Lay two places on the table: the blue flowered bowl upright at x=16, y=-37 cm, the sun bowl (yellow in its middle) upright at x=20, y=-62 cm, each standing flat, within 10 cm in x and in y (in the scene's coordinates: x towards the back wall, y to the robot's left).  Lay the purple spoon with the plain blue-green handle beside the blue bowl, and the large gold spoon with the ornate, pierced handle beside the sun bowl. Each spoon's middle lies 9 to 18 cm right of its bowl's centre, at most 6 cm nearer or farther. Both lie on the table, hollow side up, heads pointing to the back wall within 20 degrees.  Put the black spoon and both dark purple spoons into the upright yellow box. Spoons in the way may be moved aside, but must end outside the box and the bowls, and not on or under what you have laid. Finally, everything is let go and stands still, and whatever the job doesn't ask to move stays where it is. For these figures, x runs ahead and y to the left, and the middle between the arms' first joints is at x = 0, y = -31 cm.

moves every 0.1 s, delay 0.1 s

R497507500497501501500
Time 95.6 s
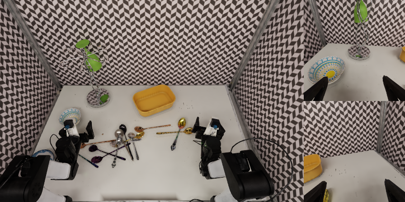C552 R569686369519505598598506480094 L412691367492512599600497508094

R493515499493502502500
R489527498486503504500
R487536497481503505500
R489535495478504508500
R489530493478505510500
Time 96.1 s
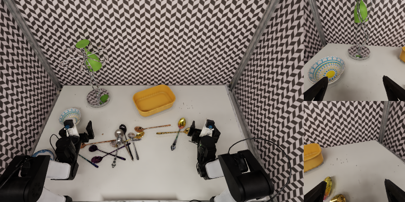C552 R564696368519522596598505479094 L412691367492512599600497508094

R488520493480507514490
R486516493481508516490
R487513493482510518487 L502509495495498501500
R488512492482511519492 L503518490490495502500
R488511492482513519488 L507529482484494503500
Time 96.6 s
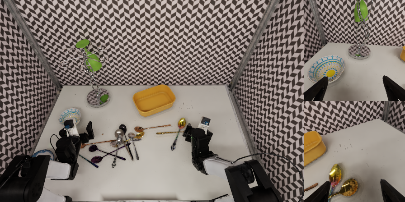C552 R557701367518548586593520470075 L414695365491519598600498509094

R488510492483513518491 L508533478481494504500
R487509492483514518487 L508535474477495506500
R488510492483515517491 L508537471474495507500
R486511492482515517488 L512533467473497507487
R485514492481515516492 L515528466472498507487
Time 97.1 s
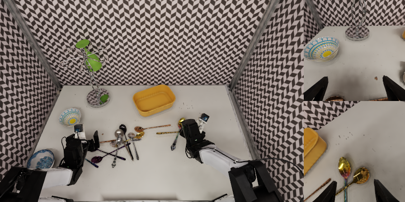C552 R551701367517564575583532454057 L420705357489540591599507509088

R483515491480515516488 L521518469474498506481
R482515491480515517491 L525509472476499505487
R481514490480516516487 L526506473476498503481
R481514489480516516492 L524507472476497503487
R481514489479516515488 L522507473475496502481
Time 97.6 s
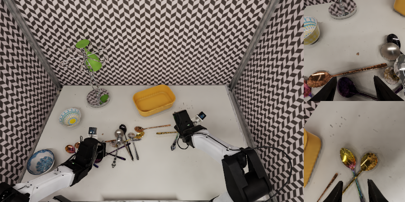C552 R543704367514581557566536433037 L435708347493564576599512499057

R481514488478517514492 L521507474475496502487
R482514488478517513494 L518509476474497501482
R482514486477517512500 L518509477473498500488
R484513484477517510500 L516508479472500498484
R486511484476518509500 L516506480471501497490
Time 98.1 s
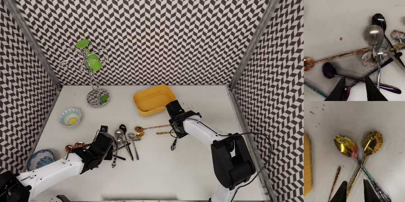C552 R535708368508593535545528415028 L445710341494584554599511495028

R489510483475518508500 L514505480471501498495
R491509482475519507500 L512504480470502498500
R495508483476519506500 L508503483471502498500
R497507484476519505500 L505501486472502498500
R500506489480516503500 L504500490478502499500
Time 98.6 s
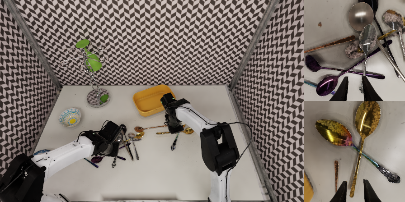C552 R528710368502599513524512404028 L451712338498597525599504490023

R502505491485513501500 L503500493484503500500
R502505491488510500500 L502500495488503500500
R503504491490508500500 L501499497491502500500
R502504494492506500500 L501499499493501500500
R502506495493505499500 L502500499495501500500
